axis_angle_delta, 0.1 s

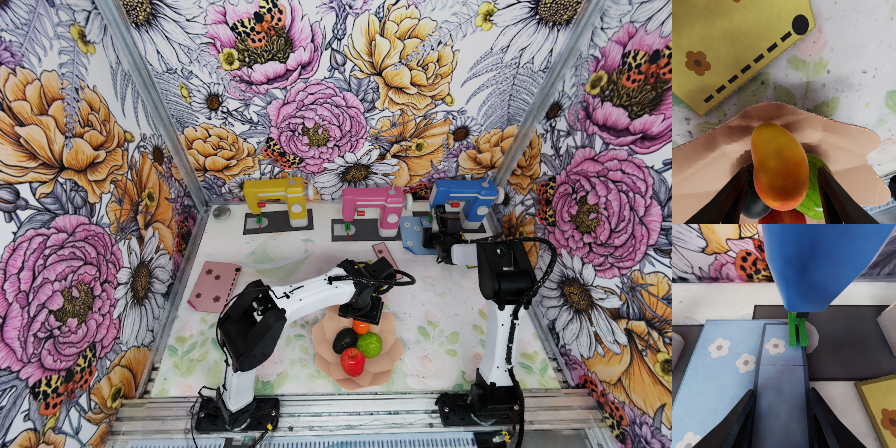R 562 -300 30, 80 -2 -60, -2 -100 0, 49. L 223 -18 83, 7 -15 -99, -31 -94 12, 63. Camera -136 68 912, 64 -2 -76, -2 -100 0

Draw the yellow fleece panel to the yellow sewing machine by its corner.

right position: -0.4 -0.2 -0.5; rotation: 0.03 1.00 -0.01 1.4; gripper: 4.3
left position: 1.3 1.3 3.9; rotation: -0.79 -0.61 -0.09 2.5; gripper: 5.8
